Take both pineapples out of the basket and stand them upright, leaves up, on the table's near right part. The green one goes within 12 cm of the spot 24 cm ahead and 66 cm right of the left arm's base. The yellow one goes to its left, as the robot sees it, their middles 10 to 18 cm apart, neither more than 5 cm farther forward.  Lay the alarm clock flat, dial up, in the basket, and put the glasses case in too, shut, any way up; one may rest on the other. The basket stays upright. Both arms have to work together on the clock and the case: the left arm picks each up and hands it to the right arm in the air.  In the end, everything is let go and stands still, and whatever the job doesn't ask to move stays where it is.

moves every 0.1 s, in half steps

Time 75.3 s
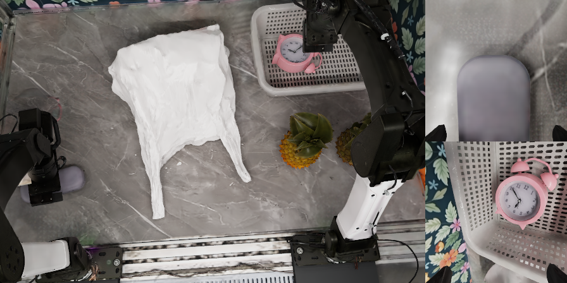C572 R555673378497588548506548412085 L391716292466593488471502596094

L492524492
L493524490
L493526488
L495522490
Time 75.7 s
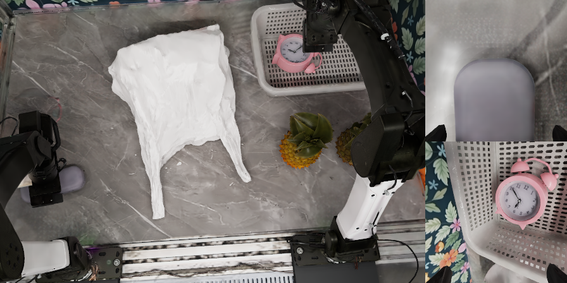C572 R555673378497588548506548412085 L391718292466593488471502596094

L496516492
L496512492498500500460
L497512490498500500460
L497512490498500500460
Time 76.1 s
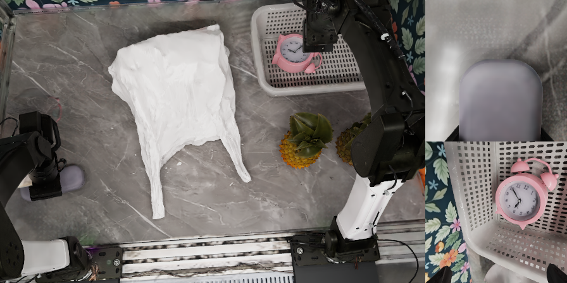C572 R555673378497588548506548412085 L391719292466593488471502596061

L498512492498500500460
L498510492498500500460
L498510492498500500460
L498510492
L498510492
L498510492
L498510492
L498510492
L498510492
L498510492
L498510492
L498510492
L498510492
L498510492
L498510492
L498510492
L498488492
L498464494
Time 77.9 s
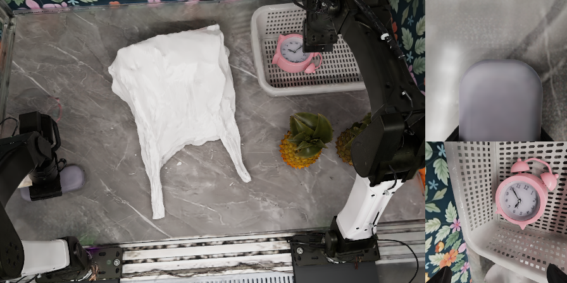C572 R555673378497588548506548412085 L391719292466593488471502596061

L502436502504502496490
L505408512508506492490
L507416516511506491490
L517422519513510485490
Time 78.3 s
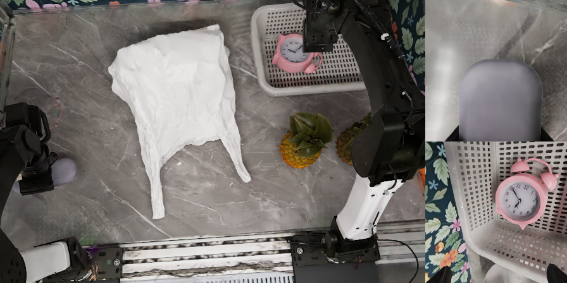C572 R555673378497588548506548412085 L390708295466594493473497596061

L527428519511514479490
L531428524515516477490
L532418536521518475490
L536416540524518471490
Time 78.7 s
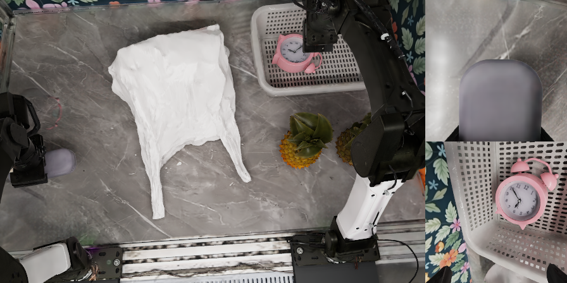C572 R555673378497588548506548412085 L393698299474597502479492597061

L536420540524518471490
L538418542526520471490
L542416542528522471490
L542414542528522471490
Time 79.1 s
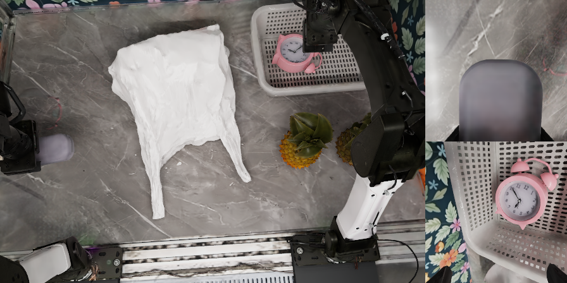C572 R555673378497588548506548412085 L396687306486598514485484598061

L542410546532522472490
L542408546532522470490
L542412544532522470490
R492480494504492506500 L549404553534524468490
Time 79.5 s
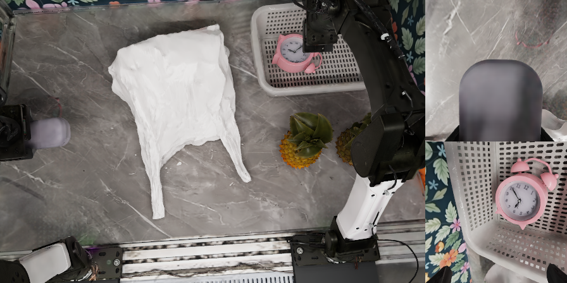C572 R555673378497588548506548412085 L400675312499596527490473596061

R483458489507482510500 L557400561538528464490
R469432480513470519500 L576404568540530460490
R457406474519462525500 L591412567542532458490
R458390470523460527500 L603432560540530460490
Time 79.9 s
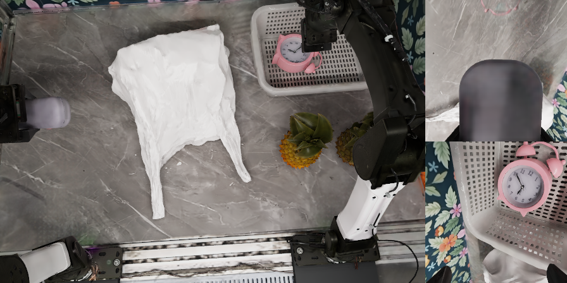C572 R551671377488587548510549414085 L406665319514591539494461592061

R462384470523460525500 L609444560540530462490
R463398472521464523500 L601448559540524466490
R464410470517464523500 L599450557540522466490
R464418466515462523500 L599446555542520466490
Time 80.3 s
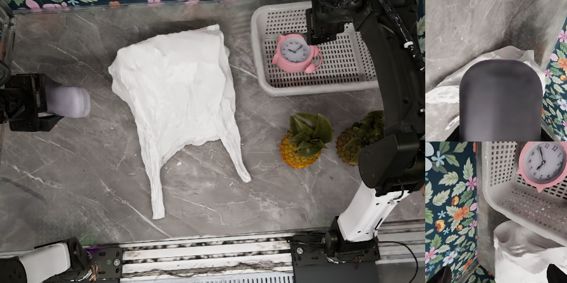C572 R547657375472580553517558421085 L419663326531583546499452588061

R466418466517464521500 L597442553544520468490
R462416464519464523500 L599436553546520468490
R456416460519462523500 L599430553548520467490
R456418460519464523500 L595430553546520466490
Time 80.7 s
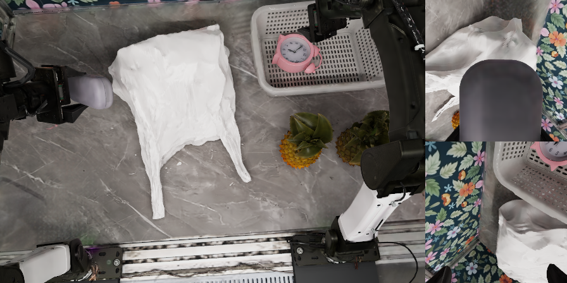C572 R542649372456574551522564427085 L433662333545572552499441581061

R450424455521464523500 L597426553548520467490
R447432449521464523500 L599422553548522465490
R447440449521464523500 L598422549548522467490
R439448449523462525500 L598420549548522465490
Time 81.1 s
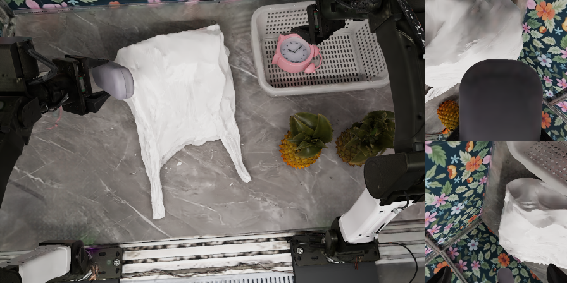C572 R537642366443566548525570433085 L446659339557559558497431573061

R433456450525462525500 L599422551548524465490
R430460452523464523500 L598426549546524466490
R425454450527462525500 L600426549546524466490
R425448450529460526500 L600422545546526464490
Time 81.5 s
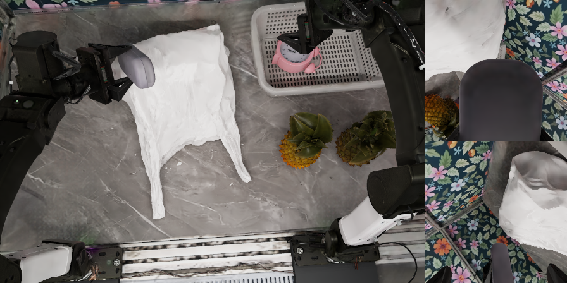C572 R528642360431559543526575440085 L459657346567544560493424564061

R431452450529462526500 L596418541548526467490
R429450448529462526500 L596416539548526465490
R431454448529462528500 L594416535548526467490
R433452448527464525500 L591416529548526467490
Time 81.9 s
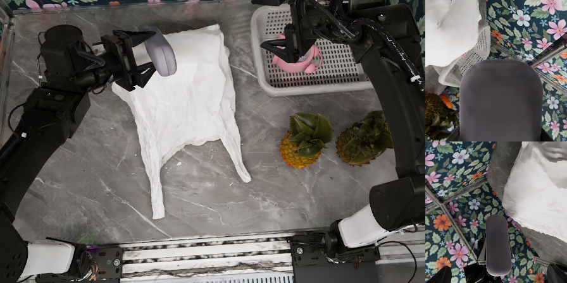C572 R519640354421549536527581448085 L471655353576529558488418556061

R450454459525472521500 L569420516542522472490
R458454464523474519505 L560416509541520474490
R464458464521478519505 L552412505539518476490
R464462462519478519500 L554418505537518478490
